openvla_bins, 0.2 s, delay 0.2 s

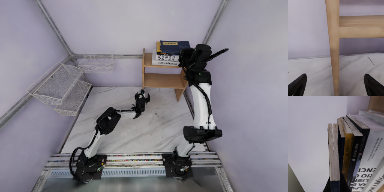R 233 -270 548, -5 -78 62, -2 62 78, 6. L -10 -24 867, 6 -73 69, 100 7 -1, 90. Camera 795, 1 -63 -77

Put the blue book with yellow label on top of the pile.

128 129 132 128 128 128 1 130 114 138 127 129 128 249
